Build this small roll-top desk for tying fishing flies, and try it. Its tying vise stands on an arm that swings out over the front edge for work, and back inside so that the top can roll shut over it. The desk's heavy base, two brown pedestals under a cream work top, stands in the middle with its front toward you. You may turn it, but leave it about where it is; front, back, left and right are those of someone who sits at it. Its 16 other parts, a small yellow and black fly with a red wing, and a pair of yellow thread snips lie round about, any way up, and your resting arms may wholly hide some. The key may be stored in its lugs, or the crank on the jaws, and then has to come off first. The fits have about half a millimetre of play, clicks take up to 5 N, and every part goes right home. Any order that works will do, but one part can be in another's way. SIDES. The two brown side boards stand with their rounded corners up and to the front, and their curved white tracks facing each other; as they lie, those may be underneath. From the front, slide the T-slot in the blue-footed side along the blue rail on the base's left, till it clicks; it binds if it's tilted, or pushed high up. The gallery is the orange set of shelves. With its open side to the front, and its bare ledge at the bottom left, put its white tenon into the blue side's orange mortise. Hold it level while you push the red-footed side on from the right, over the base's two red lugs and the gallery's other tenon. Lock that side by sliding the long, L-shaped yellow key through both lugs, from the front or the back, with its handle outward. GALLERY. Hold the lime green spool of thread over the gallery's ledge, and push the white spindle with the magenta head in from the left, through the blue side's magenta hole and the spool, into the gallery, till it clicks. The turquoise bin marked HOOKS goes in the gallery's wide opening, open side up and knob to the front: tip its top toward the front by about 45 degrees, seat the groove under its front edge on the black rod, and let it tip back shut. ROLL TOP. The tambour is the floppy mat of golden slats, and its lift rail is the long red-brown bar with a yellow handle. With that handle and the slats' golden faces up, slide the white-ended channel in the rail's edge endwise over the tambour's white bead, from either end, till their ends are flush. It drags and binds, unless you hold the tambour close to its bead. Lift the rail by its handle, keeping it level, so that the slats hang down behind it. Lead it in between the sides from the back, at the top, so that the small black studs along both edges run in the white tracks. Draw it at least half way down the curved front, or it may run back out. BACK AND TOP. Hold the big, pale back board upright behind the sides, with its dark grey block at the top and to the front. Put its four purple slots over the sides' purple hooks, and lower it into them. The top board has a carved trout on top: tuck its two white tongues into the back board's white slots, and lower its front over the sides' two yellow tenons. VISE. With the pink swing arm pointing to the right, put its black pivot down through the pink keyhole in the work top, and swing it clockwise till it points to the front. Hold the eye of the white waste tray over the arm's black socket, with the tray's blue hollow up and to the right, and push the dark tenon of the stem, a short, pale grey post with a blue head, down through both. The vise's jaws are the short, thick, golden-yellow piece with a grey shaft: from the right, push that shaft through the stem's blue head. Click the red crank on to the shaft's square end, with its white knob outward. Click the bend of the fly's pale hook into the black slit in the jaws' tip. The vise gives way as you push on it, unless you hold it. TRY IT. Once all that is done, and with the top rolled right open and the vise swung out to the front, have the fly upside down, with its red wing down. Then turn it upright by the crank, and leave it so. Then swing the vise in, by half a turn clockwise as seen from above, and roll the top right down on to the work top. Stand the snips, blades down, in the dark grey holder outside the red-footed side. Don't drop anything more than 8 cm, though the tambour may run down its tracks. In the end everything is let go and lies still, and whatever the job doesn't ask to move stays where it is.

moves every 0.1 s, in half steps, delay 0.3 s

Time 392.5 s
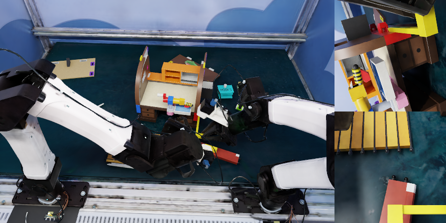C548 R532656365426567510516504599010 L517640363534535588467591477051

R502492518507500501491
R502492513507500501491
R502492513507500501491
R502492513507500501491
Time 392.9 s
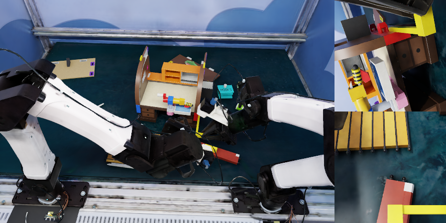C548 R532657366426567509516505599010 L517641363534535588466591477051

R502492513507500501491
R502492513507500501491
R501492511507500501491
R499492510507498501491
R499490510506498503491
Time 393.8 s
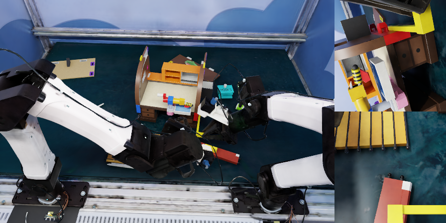C548 R533657367427567509516504599010 L517641363534535588466591477051

R496492507506500503491
R496492507506500503491
R496492507506500503491
R496492507506500503491
R497492506506500503491
R497492506506498503491
R497492506506498503491
R497492506506498503491
R497494506506498503491
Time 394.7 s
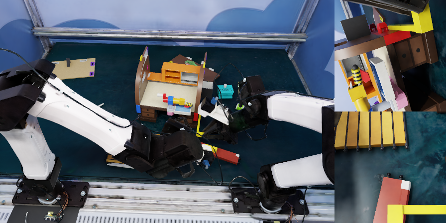C548 R533657367427567509517505598010 L517641363534535588466591477051

R497494506506498503491
R497494506506498503491
R497494506506498503491
R497494506506498503491
R497494506506498503491
R497494506506498503491
R497494506506498503491
R496496499506498503491
R495498493506498503491
R495498490507498501491
R495502485506498503491
R495506479
R495508479
R493504481
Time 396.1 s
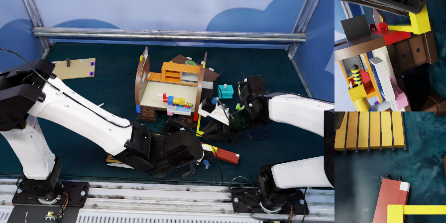C548 R533656367426566511517502599010 L517641363534535588466591477051

R492500482
R492496485
R492492485
R492494485
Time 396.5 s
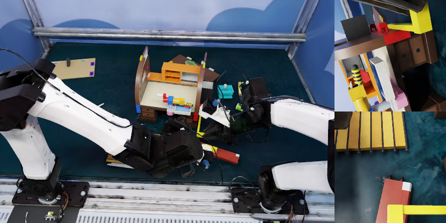C548 R533655365426565513518501598010 L517641363534535588466591477051

R494496486
R496506486496498496490
R498512485491498495490
R498512485491498495490
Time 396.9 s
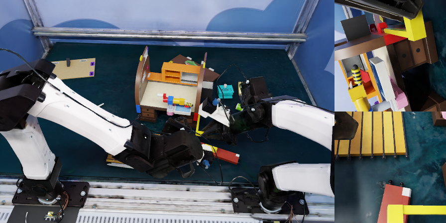C548 R532653365424564515517498598010 L517641363534535588466591477051

R498512485491498495490
R498512485490498496490
R499512486490498496490
R499510486489498498490
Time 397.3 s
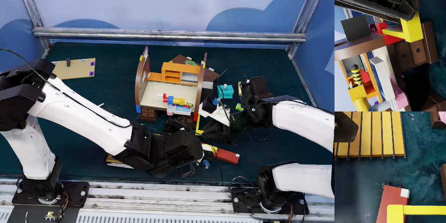C548 R532653365425564515517497598011 L517641363534535588466591477051

R499510486490498499490
R499510486490498499490
R499510486490498499490
R499510486490498499490
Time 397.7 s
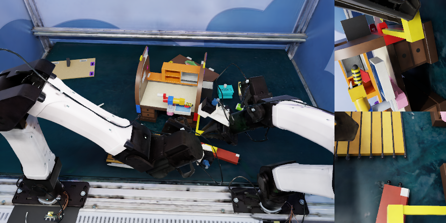C548 R532653365426565515517496598011 L517641363534535588466591477051

R499510486490498499490
R499510486492500500490
R499510486492500500490
R499510486492500500490
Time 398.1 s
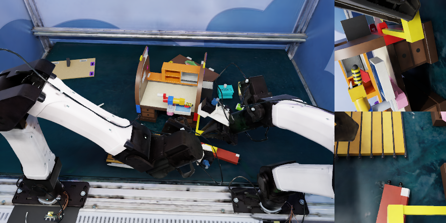C548 R532653365426565515517497599010 L517641363534535588466591477051

R501514487490500499490
R501518490489500501490
R501518490489500501490
R501516490489500501490
R504514490492502500490
R504512490492502500490
R504512490492502500490
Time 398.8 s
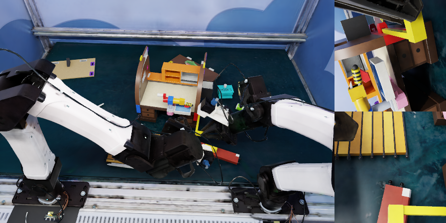C548 R532654365426565514517498599010 L517641363534535588466591477051

R504512490492502500490
R504512490492502500490
R504512490492502500490
R504512490492502500490
R504512490493502499490
R504512490493502499490
R504512490493502499490
R504510490493500499490
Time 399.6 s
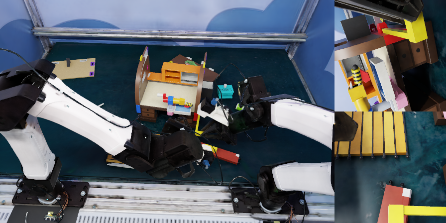C548 R532654365425565514517499599010 L517641363534535588466591477051

R504510490494500497490
R504508490493500496490
R504508490494500497490
R505508491494500497490
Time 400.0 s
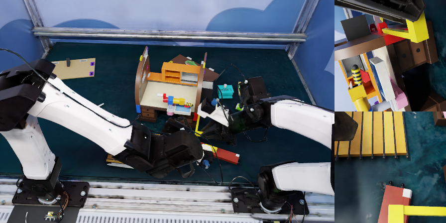C548 R532654365425564514517499599010 L517641363534535588466591477051

R504508493494500497491
R504506493
R504506496
R503504500
R503502503
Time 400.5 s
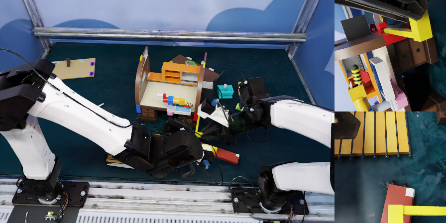C548 R532654365425565512516501599010 L517641363534535588466591477051

R504502504
R504502504
R503502506
R503502506
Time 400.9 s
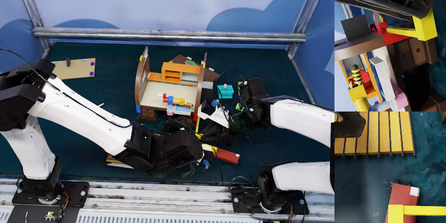C548 R532655364424565511516502599010 L517641363534535588466591477051

R503502506
R503502506
R502500504
R502500504
R503500506506500503491
R503500508507496507491
R502500507507496507491
R500498506506496505491
R497494503506496505491
R497494500504498504491
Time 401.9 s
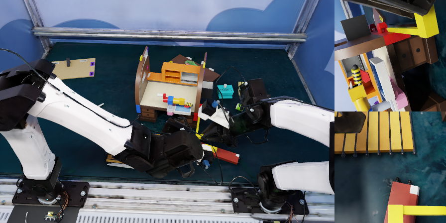C548 R532655364424565511515501599010 L517641363534535588466591477051

R497494500
R497494500
R497494500
R497494500
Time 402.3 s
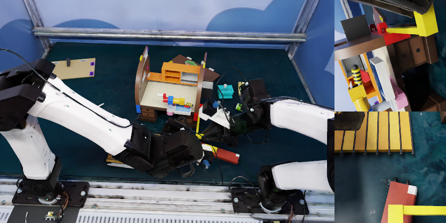C548 R532656364424564511514500599010 L517641363534535588466591477051

R497494500
R499494501
R499496501
R499496501
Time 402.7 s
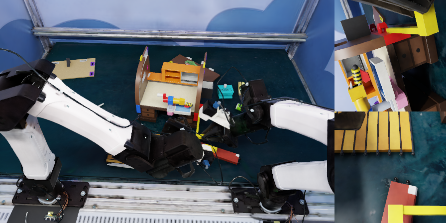C548 R532656364424564511514499599010 L517641363534535588466591477051

hold
hold
R499496501
R499494501
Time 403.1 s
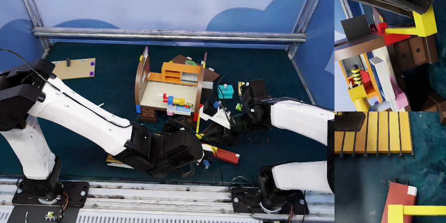C548 R532655364423563511514499599010 L517641363534535588466591477051

R499492501
R499492504
R499492504
R499492507
R499492510
R499492513
R501492514
R501492517
R501492520
R502494521
R501494523
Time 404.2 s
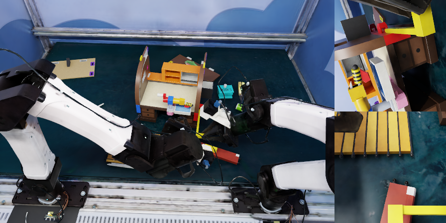C548 R533655365423562511514500599010 L517641363534535588466591477051

R503492524
R501494525
R503494527
R501494523
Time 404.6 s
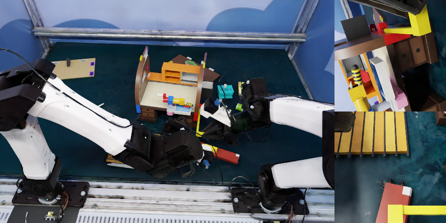C548 R533655366422562511514501599010 L517641363534535588466591477051

R501494520
R499496516
R499496513
R499496513
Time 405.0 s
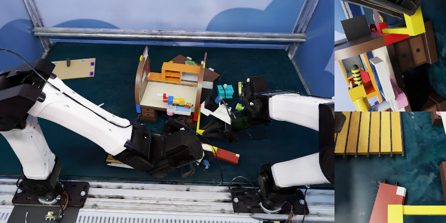C548 R533655368422562510514501599010 L517641363534535588466591477051

R501496514
R501496514
R501496511
R500496508
R500496506
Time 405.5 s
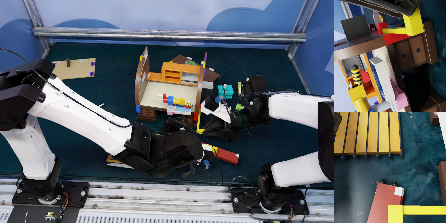C548 R533655369422562510515502599010 L517641363534535588466591477051

R500496506
R500496506
R499496504
R499496504
R499496504
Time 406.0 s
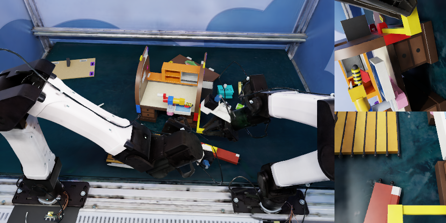C548 R533655369423562511515501599010 L517641363534535588466591477051

R500496503
R500496503
R500496503
R500496503
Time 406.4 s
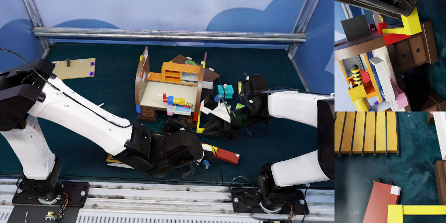C548 R533655370423563511514500599010 L517641363534535588466591477051

R499498510
R501500517504502501491
R501500525
R501500528506502503491
R502500531504502504491
R501498528503500506491
R501498528503500506491
R501498525502500507491
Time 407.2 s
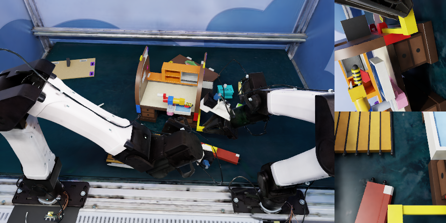C548 R534655372424564512515499599010 L517641363534535588466591477051

R501498523502500507491
R501498523500498508491
R501498523500498508491
R501498523499498507491
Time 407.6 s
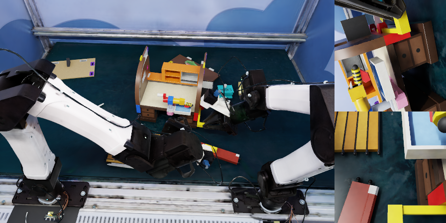C548 R534656376424564513516498599010 L517641363534535588466591477051

R501498520499500507491
R501498520498500509491
R501498520498500509491
R501498523499498510491
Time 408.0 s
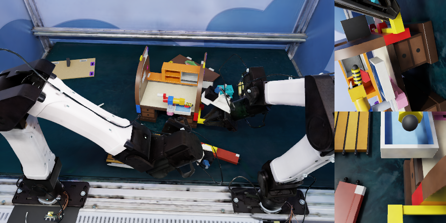C548 R535655380423563514515497599010 L517641363534535588466591477051

R501498514498498509491
R501498511498498509491
R499498513499500507491
R499498513499500507491
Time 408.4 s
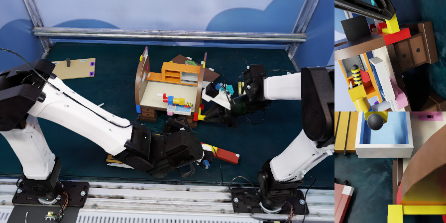C548 R536655384423562514515497599010 L517641363534535588466591477051

R499498516499500507491
R500498518499500507491
R501500520500500508491
R499500516502500507491
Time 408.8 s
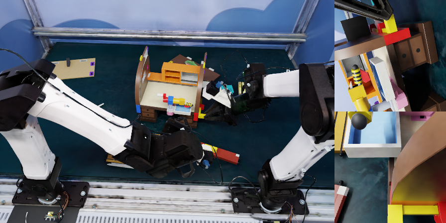C548 R536655385422562513515498599010 L517641363534535588466591477051

R499500510503498506491
R499500507
R499500507
R499500507503498506491
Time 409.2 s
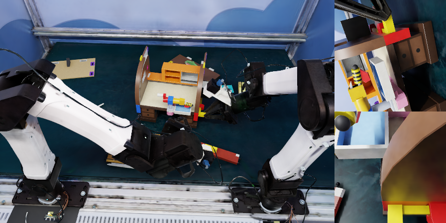C548 R536655387421561513516500599010 L517641363534535588466591477051

R499500507
R497500506
R499500504
R499500504
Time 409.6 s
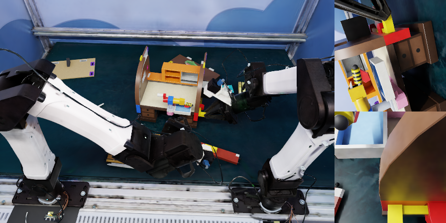C548 R536655387421560512515500599010 L517641363534535588466591477051

hold
hold
hold
R500500503
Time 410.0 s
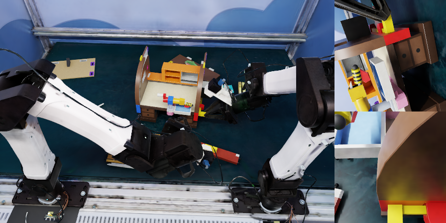C548 R536655387420558512515500599010 L517641363534535588466591477051

R500500503
R502500504
R502500504
hold
R500500508
R501500514
R502498518
R502498521
R505498521
R505498521
R504498522
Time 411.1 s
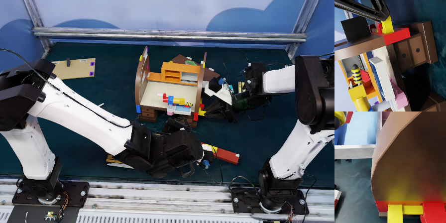C548 R537655389419558512515501599010 L517641363534535588466591477051

R504498522
R504498517
R503498511
R502498507
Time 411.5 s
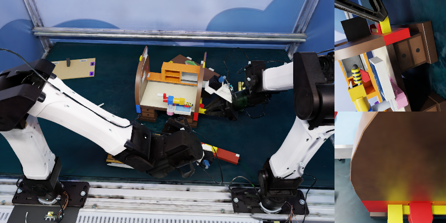C548 R537655391419558512515501599010 L517641363534535588466591477051

R502498507
R502498507
R502498507
R502498507
R503498506
R503498506
R503498506
R503498506
R502498504
R502498504
R500500503501500499514
R499500499500500500514
R497500497500500500511
R498506487490502502500
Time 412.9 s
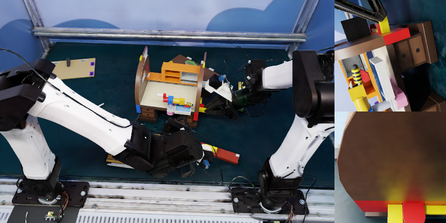C548 R537655392419558512515500599010 L517641363534535588466591477051

R498506487487504502500
R498508487487504502500
R498508487486506501500
R498506487486506501500
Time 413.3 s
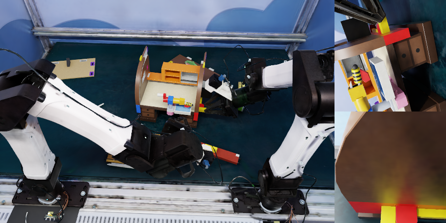C548 R537654393419557514512494599023 L517641363534535588466591477051

R498506487487506502500
R499506489487504502500
R499506489490504502500
R499506489492502500500
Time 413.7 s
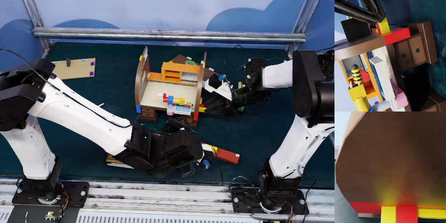C548 R537654393419557514513495599023 L517641363534535588466591477051

R499506489493500502500
R499506489
R499506489
R515498487494500500521 L491472498499500501484
